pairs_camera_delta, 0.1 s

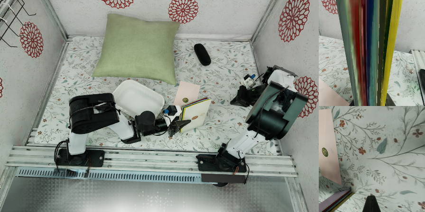R 336 -16 868, -47 27 84, 84 43 33, 0. L 113 54 801, 96 -22 18, 28 81 -52, 23. Camera 839, 0 -49 -87

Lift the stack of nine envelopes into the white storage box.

R: position x=+0 y=+0 z=+0 | L: position x=+9 y=-2 z=+3 rotation rx=+1.0 ry=+1.9 rz=-1.6 grip=-1
